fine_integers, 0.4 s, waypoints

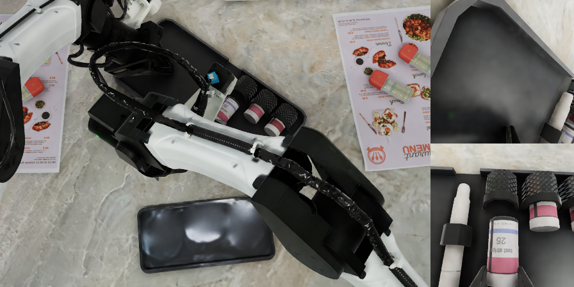R 356 -6 26, 55 -44 -71, -60 -80 4, 23. L 462 74 16, 1 -64 -77, -12 -76 63, 0. Camera 3 -4 850, 36 0 -93, 0 -100 0
35569,-624,2648,25471,-8279,10262,2339,46245,7376,1619,24457,-1431,599,0

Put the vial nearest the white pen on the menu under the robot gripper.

34980,-6284,9175,25737,-8550,10117,0,45159,8450,-962,24883,-1351,314,0
